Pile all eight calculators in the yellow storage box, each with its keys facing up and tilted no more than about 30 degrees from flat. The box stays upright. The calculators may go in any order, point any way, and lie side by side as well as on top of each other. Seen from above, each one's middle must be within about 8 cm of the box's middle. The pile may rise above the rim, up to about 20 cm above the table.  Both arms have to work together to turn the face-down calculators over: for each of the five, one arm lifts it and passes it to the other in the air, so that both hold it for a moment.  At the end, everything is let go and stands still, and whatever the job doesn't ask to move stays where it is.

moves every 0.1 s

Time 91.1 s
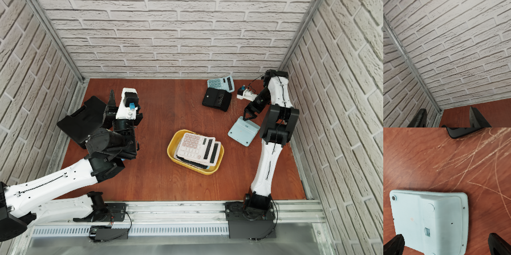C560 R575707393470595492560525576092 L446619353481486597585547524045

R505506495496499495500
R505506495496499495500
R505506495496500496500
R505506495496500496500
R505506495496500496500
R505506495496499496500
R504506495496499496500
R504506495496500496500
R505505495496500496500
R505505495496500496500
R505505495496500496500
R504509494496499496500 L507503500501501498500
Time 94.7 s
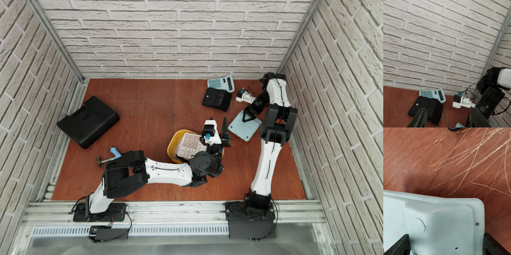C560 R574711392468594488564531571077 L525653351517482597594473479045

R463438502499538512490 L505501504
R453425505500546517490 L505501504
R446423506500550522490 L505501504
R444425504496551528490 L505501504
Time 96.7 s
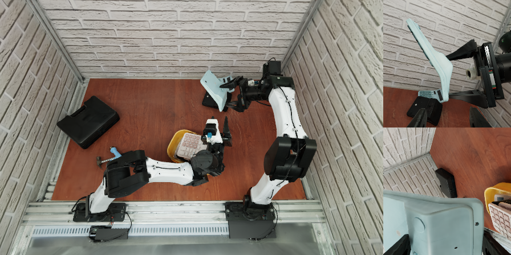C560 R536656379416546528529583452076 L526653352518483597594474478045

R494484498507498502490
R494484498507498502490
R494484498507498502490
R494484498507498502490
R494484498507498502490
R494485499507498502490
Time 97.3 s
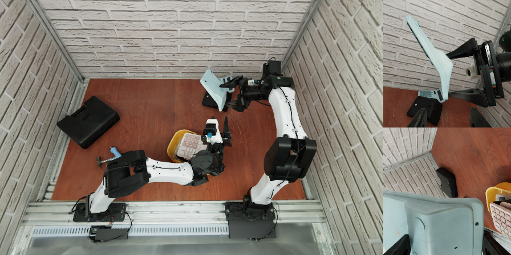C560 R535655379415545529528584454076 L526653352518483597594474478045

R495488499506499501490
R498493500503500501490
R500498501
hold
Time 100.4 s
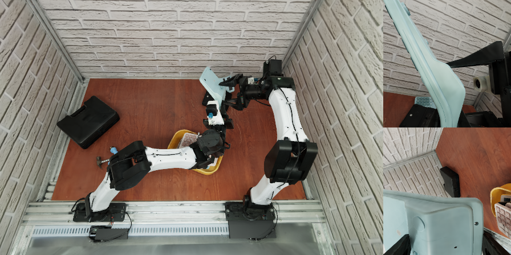C560 R534652379414542530528586457077 L528651368515484598593469481015

R500500499500500500517
R504500498500500500514
R508502498 L500497499
R519502496499500498500 L497497497502501502490
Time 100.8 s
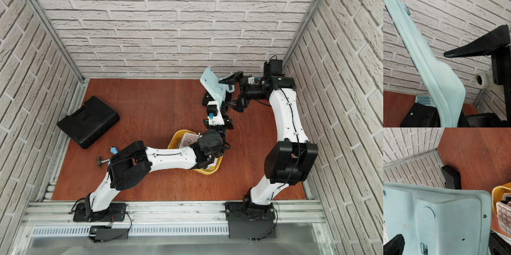C560 R534651378414541529527587458092 L528652368515485598593470481015

R529502494499501497500 L494499496504502507490
R542508503500504492500 L487503492509504519490
R549519511500505489500 L480504488513506528490
R553540526498507483500 L471495484519507536490
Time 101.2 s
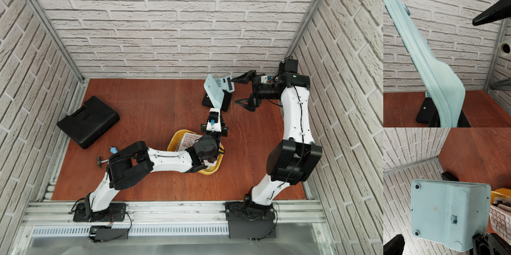C560 R547649379417543536528587461092 L526663367524488596597497475015

R558558537496509477500 L466479480524509538490
R557571546496508471500 L464469478527511538490
R557575551498508467500 L465469476529512539490
R549578556500505463500 L467474475529513541490
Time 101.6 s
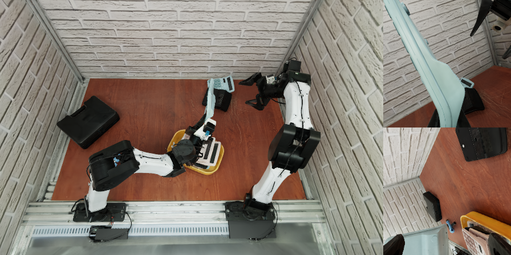C560 R561666391431560540543579456092 L515666362542488590583546468015

R543580558501503460500 L469481474529513543490
R525580560502499458500 L470485474529513544490
R507580560502495458500 L471488474529513545490
R487573556503491460500 L472493475528512546490
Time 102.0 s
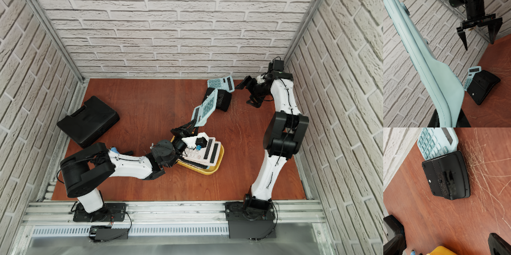C560 R563688406453579539569560460092 L506667356559494581545585473015

R478567552505491463500 L472498475527512548490
R481557542505493470500 L472503475527512549490
R486549535505495476500 L470508476526512550490
R500537527504499483500 L470514477525511549490
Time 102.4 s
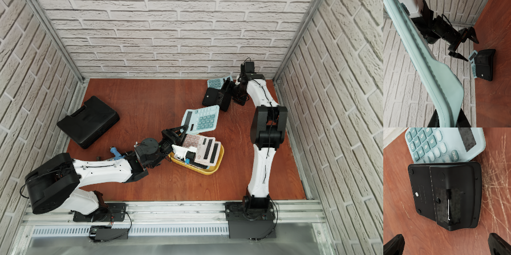C560 R550703416467587538585544471092 L497668349568508573496600492015

R507528522503501487500 L471519478523511548490
R511520516501503490500 L476525482519509540490
R511516512501503492500 L480528486516507532490
R512516509500502493500 L486524491511505520490
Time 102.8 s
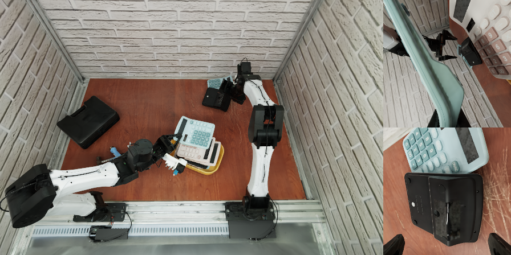C560 R551704420471587541587542473092 L491677343568526568457590509015

R511517506499502494500 L490516495508502511490
R510518505498502494500 L494500499507501502490
R510518504498502494500 L497491500506500498490
R510518504498502494500 L498489501505499496490
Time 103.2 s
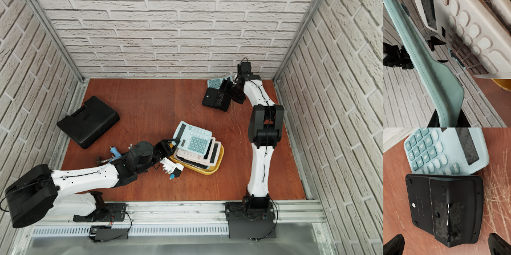C560 R551704420471586541587542473092 L490682342568531567449585513015

R510518504498502494500 L498488501504499495490
R509518504498502494500 L498488501504499495490
R510518504498502494500 L498488501504499495490
R509516504498502495500 L498488501504499495490
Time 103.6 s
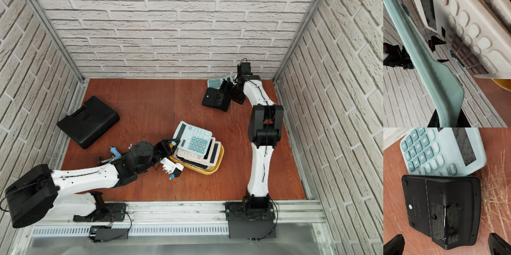C560 R551706420473587541587540472092 L490682342568531567448585513015

R508513503498502495500 L498488501504499495490
R507512503499501495500 L498488501504499495490
R507512503499501496500 L498487502504499495490
R507511503499501496500 L499487502504499495490
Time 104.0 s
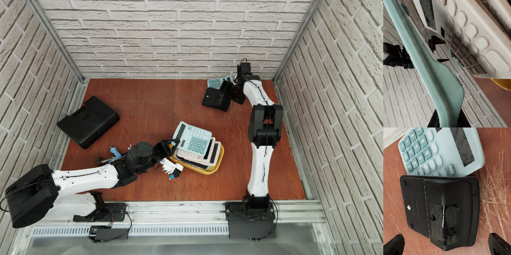C560 R552706420473587541587540472092 L490682342568530567449585513015

R506511503498501496500 L499487502503499495490
R506511503498501496500 L499489501503499496490
R506512503498501496500 L499490501502499497490
R506513501498501496500 L499491501502499497490
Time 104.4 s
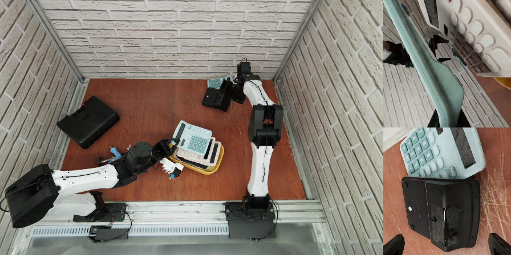C560 R552705421474587542587540472092 L490682342568528568450586514015

R506513501498501496500 L499491501502499497490
R507513501498502496500 L499491501502499497490
R507513501498502496500 L499491501502499497490
R507513501498502496500 L499491501502499497490
R506513501498501496500 L499491501502499497490
R506513501497501496500 L499492501502499497490
R505512500498501497500 L499494501
R505510500498501497500 L499498500
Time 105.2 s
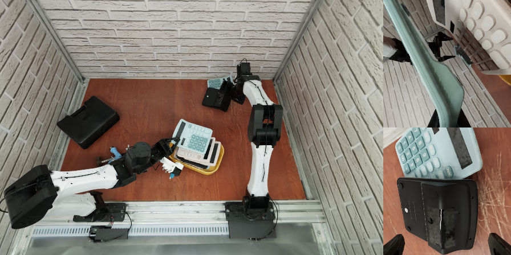C560 R552707421475588541588539472092 L490680342569525568452586516015

R504508500498501498500
R504508500
R504508500
R504508500
R503508500
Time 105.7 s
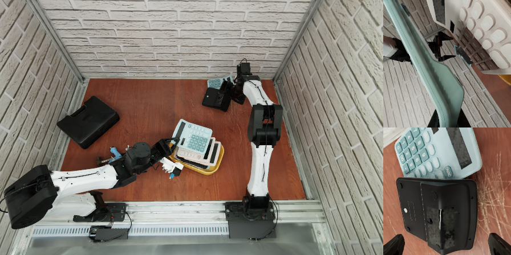C560 R552707421475588541588538471092 L489680342569525568452587516015

R503507500
R502504500
R502501500
hold
